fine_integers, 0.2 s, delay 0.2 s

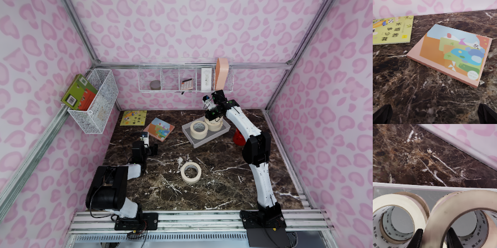R 556 -82 138, 48 30 -83, 53 -85 -1, 25. L 398 292 74, 89 -1 -46, -4 -100 -6, 92. Camera -106 63 879, 63 0 -78, -1 -100 -1
55641,-8174,13771,-27426,-7811,-8434,2488,39824,29213,7380,-26612,1020,-16148,9220

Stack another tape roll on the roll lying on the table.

55399,-8047,14042,-27395,-7816,-8514,2098,39830,29212,7395,-26609,1020,-16155,9220
